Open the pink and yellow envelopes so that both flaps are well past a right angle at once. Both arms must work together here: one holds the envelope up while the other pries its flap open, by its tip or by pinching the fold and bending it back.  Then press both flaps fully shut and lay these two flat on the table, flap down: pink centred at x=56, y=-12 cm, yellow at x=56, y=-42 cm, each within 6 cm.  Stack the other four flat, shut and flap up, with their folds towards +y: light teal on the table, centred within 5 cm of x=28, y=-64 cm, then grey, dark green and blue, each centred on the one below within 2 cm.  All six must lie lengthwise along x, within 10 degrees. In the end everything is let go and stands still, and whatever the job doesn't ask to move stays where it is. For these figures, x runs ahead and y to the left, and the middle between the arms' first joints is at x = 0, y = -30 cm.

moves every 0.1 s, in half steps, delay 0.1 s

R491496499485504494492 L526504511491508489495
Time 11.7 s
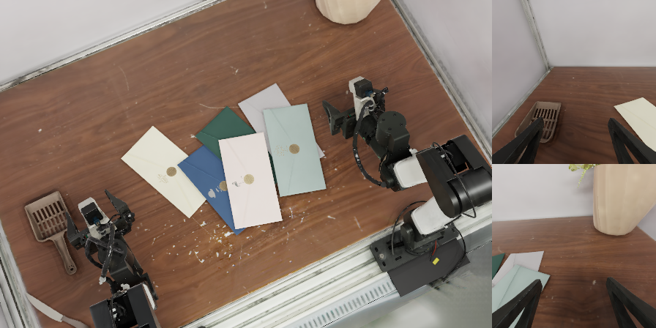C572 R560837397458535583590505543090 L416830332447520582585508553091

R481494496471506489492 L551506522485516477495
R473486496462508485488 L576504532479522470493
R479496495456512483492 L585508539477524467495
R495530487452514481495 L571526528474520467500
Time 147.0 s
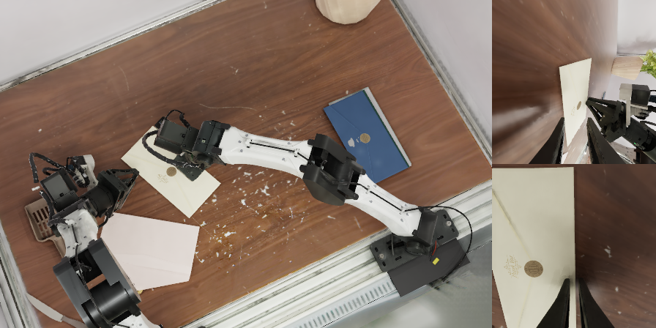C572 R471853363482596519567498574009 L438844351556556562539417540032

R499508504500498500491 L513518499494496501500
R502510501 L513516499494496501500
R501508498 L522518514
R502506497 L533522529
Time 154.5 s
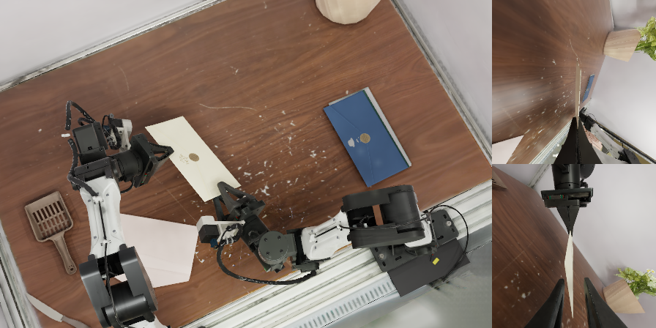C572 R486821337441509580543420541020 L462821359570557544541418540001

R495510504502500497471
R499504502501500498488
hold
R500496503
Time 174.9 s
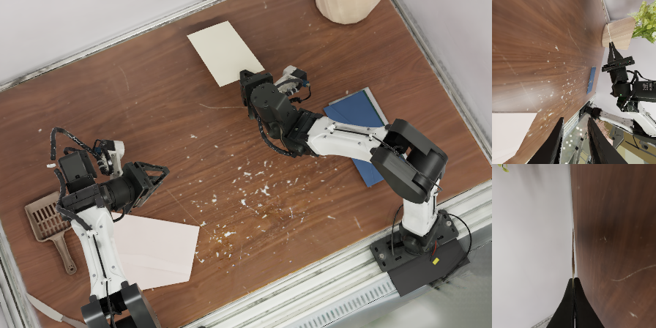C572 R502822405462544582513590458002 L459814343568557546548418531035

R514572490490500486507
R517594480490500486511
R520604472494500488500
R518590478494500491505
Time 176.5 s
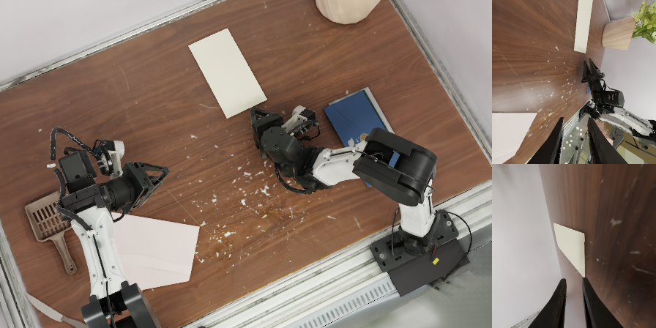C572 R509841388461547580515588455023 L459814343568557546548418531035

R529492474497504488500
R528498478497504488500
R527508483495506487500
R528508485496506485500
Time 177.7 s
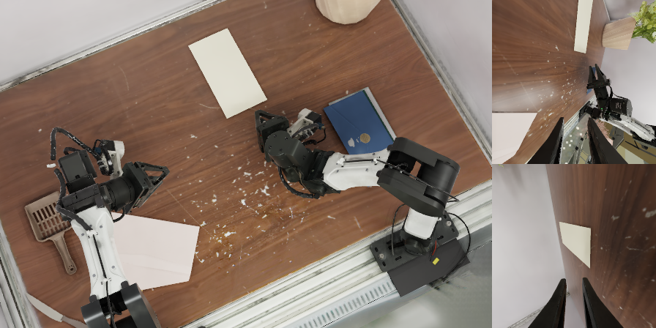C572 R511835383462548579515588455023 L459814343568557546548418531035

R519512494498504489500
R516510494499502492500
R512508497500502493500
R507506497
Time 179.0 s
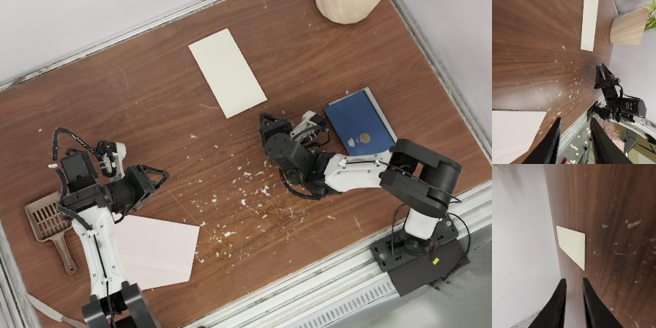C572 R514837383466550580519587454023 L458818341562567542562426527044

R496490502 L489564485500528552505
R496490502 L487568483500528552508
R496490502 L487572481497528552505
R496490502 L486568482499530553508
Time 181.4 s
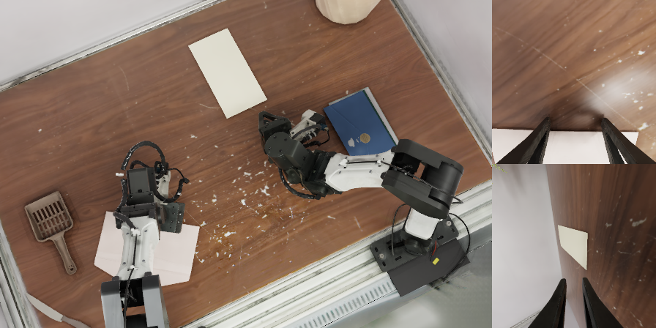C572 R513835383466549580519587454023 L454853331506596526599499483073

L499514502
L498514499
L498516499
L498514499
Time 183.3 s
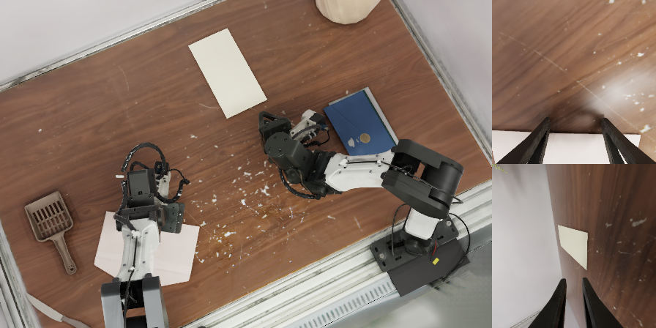C572 R513835383466549580519587454023 L454853331505596529598500481073

L500500431493516500500
L498502427493518500500
L498500430492520501500
L501502434492522501500
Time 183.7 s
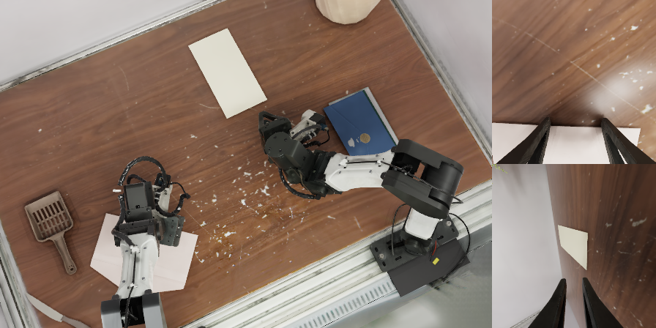C572 R513835383466549580519587454023 L453853323506595530596502474073

L502502450490518500500
L501502461491512499500
L505476476490508497500
L509450484490504497500
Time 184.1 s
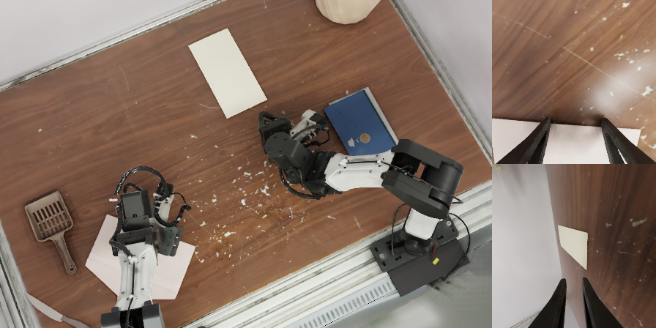C572 R513835383466549580519587454023 L453852319508596527594502467073

L510438490491502499500
L509430504
L507446505
L506462499
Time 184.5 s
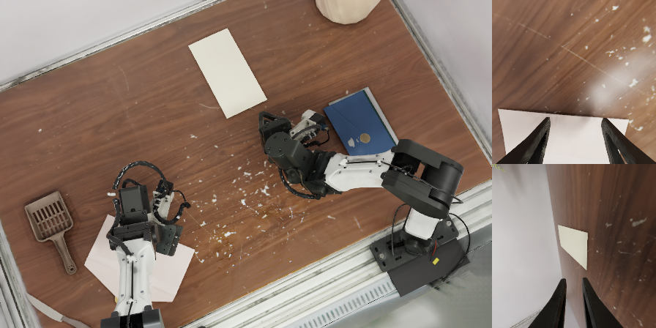C572 R513835383466549580519587454023 L453847320508597524594501466073

L505474496
L504474501
L504474505
L503472507506498499500
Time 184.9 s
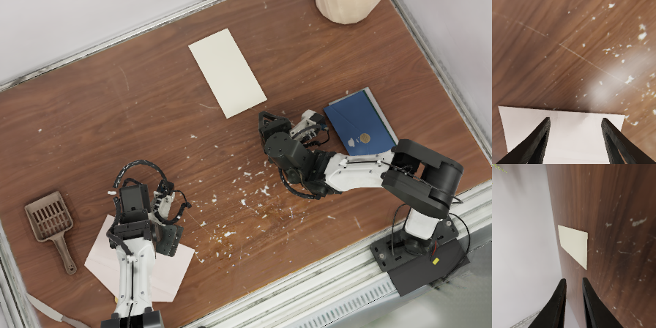C572 R513835383466549580519587454023 L454847318508597522594500466073

L501476508506498499500
L503482507
L503494502
hold
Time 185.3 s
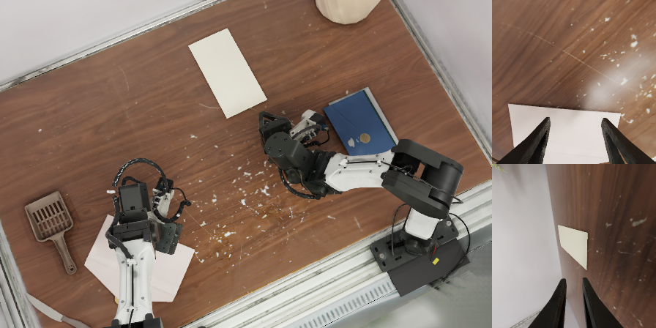C572 R513835383466549580519587454023 L454843319508597524594501467073

hold
hold
hold
L481498523501508498500
L464494543501516498500
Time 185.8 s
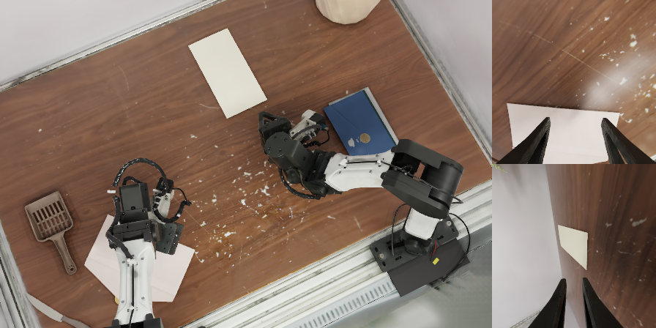C572 R513835383466549580519587454023 L454843319508597524594501467073

L463496545500518500500
L472524529499518502500
L488546506496516499500
L492556501496514499500
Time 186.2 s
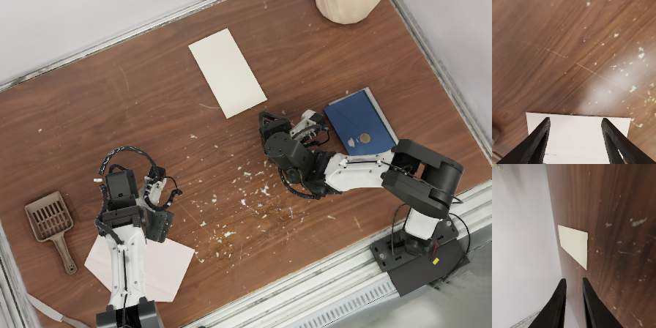C572 R513835383466549580519587454023 L449843326509596525592501461073

L492558501497512498500
L493548500498510499500
L494542498500508500500
L496538495
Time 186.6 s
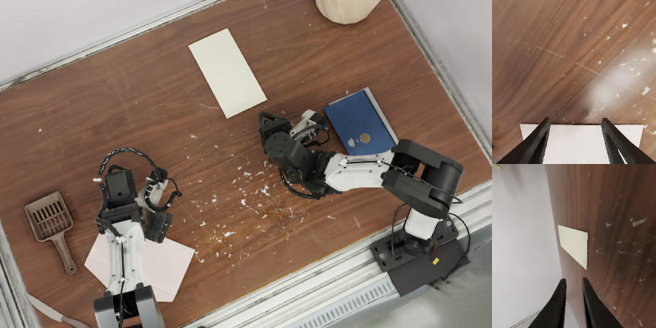C572 R513835383466549580519587454023 L448848327510596525591501458073

L496540492
L495540489
L495540489
L495534489
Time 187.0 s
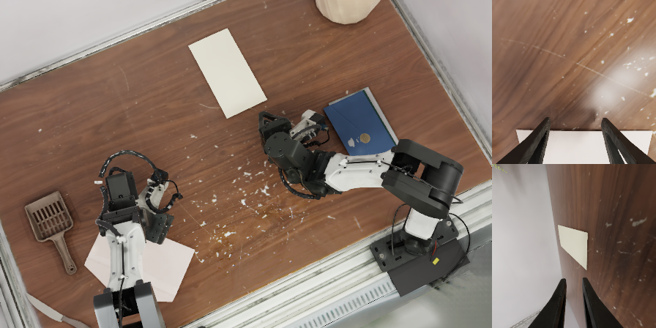C572 R513835383466549580519587454023 L448851327510596525590502457073

L497530490
L498528489
L498526489
L498526486494502498500
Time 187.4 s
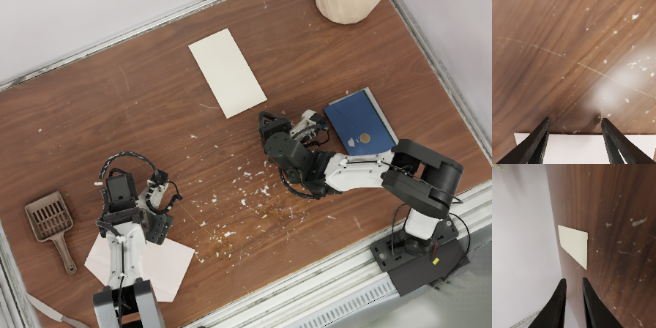C572 R513835383466549580519587454023 L448852327510596526590502457073

L499524487494502498500
L499524487494502498500
L499524487
L498520489
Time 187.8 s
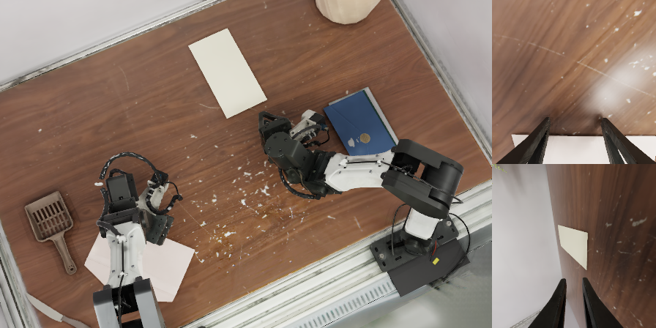C572 R513835383466549580519587454023 L448853327511596525590501457073

L499514492
L499514492
L499514492
L499514492
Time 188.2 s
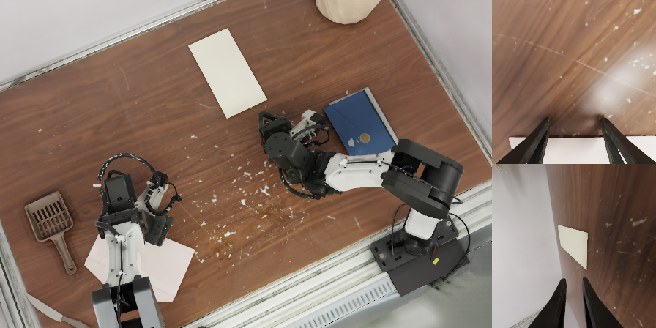C572 R513835383466549580519587454023 L448853327512596525590500457073

L499514492
L499514492
L498514489
L499514492
L499512492
L500514490
L499514492
L495506487
L492498484
L486498475496494502500
L480498466496490502500
L473498456496488502500
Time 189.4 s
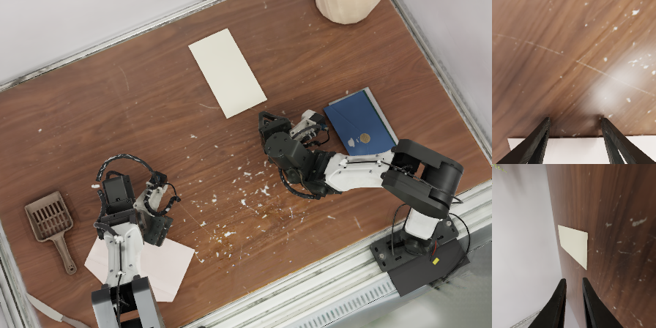C572 R513835383466549580519587454023 L447853326513595527590499457073

L468498445494486505500
L469498441494484505500
L470498439492482504500
L472498443492482504500
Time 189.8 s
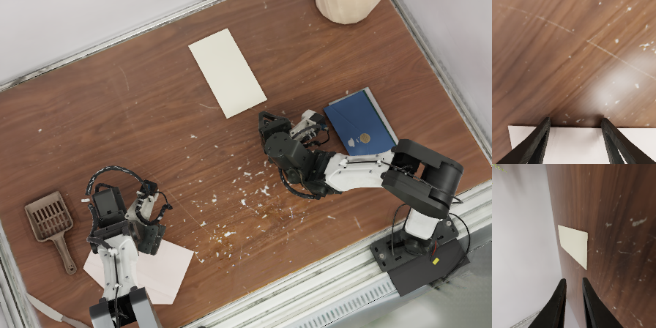C572 R513835383466549580519587454023 L442853319511595528594499466073

L474498447492480504500
L483498458492486504500
L490498469492490504500
L496472485492494504500
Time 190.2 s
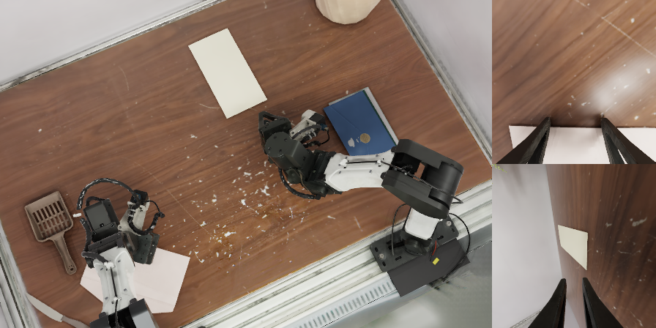C572 R513835383466549580519587454023 L440853316509595529596500470073

L500446493492496504500
L501434498492496504500
L499426512499496504500
L502442511503496502500
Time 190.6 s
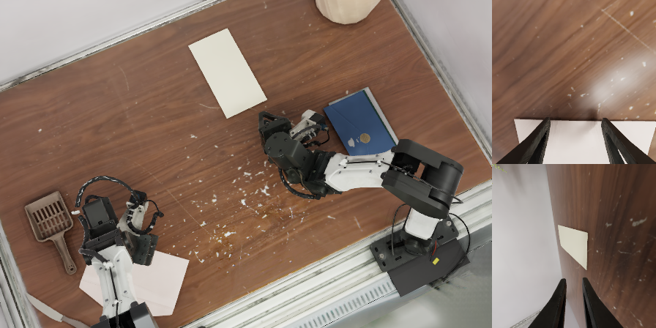C572 R513835383466549580519587454023 L440848315508597525596500471073

L502460504
L503472500
L501472506503494502500
L499472509505494503500
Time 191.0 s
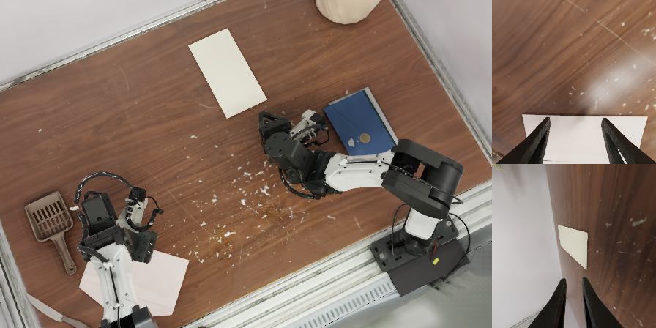C572 R513835383466549580519587454023 L440847315508597523596499471073

L499470512505496503500
L497472510506496502500
L499482509
L499494502
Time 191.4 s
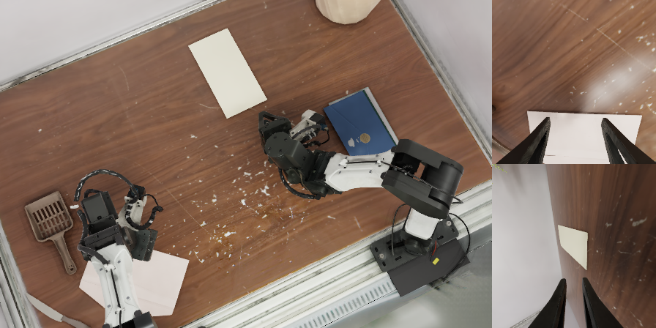C572 R513835383466549580519587454023 L440843316507596526596501473073

hold
hold
hold
hold
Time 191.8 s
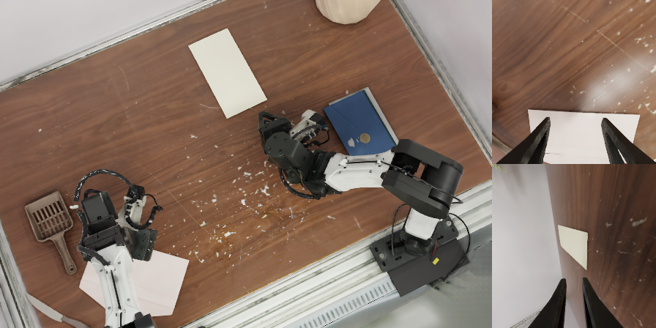C572 R513835383466549580519587454023 L440843315507597525596500473073

hold
L493488500500484500500
L484476498500468500500
L472466495500454500500
L463460493502448501500
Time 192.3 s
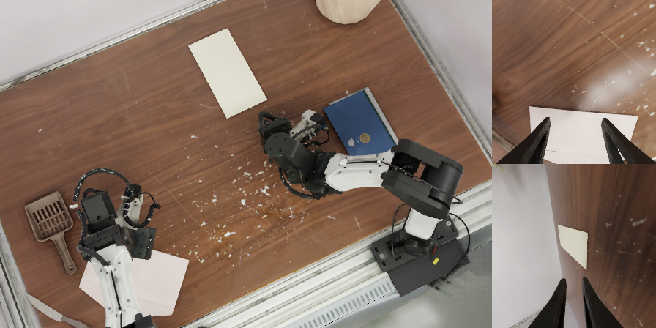C572 R513835383466549580519587454023 L439841316504597526599500483073

L458464487500444500500
L453472483498440499500
L451480482498440499500
L450486481498440499500
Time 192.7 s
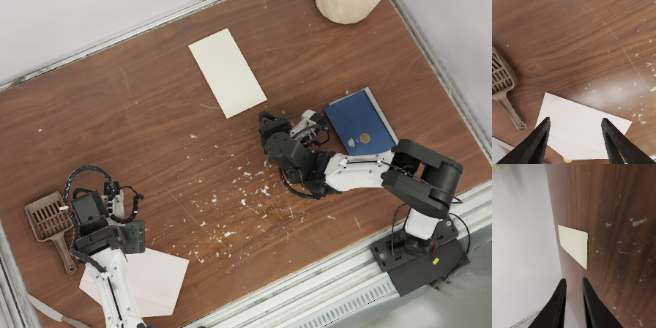C572 R513835383466549580519587454023 L433836315497596526599500510073

L448490483498440499500
L446494483500440500500
L444498485500440500500
L444504485498440499500
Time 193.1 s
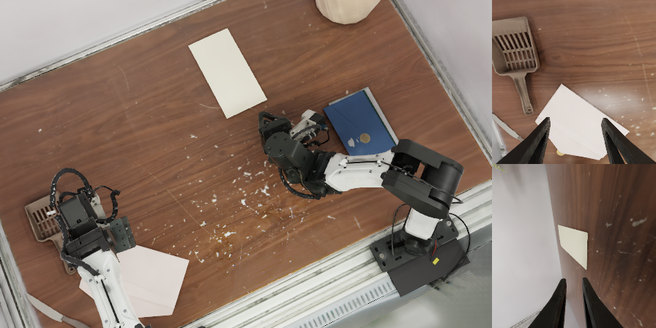C572 R513835383466549580519587454023 L425834313490596525591499541073

L445510488498440499500
L444516489497440500500
L447526489497440500500
L444528492499440502500
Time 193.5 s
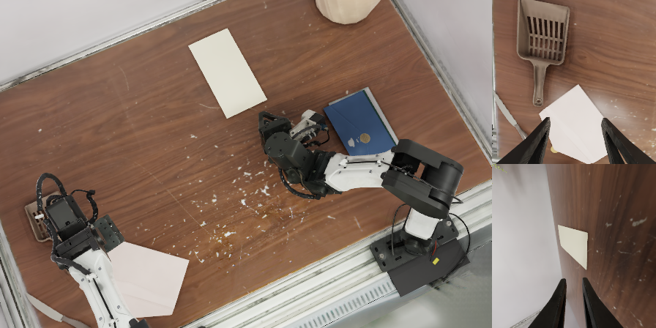C572 R513835383466549580519587454023 L419836311486597520578499562073

L446532493500440503500
L447534494502440504500
L452540495502440504500
L456546493502438504500
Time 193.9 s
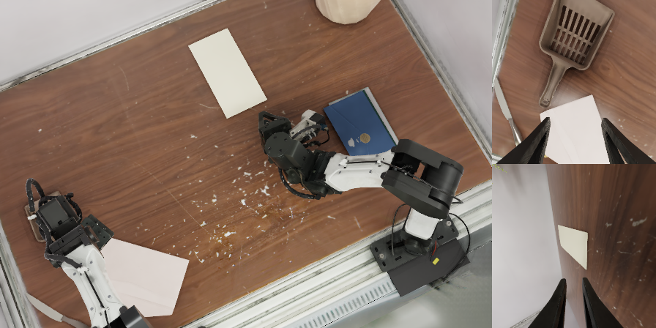C572 R513835383466549580519587454023 L413840310481597515558499581073

L466554493500446503500
L475556490498454503500
L485548487496466502500
L490544486496478502500
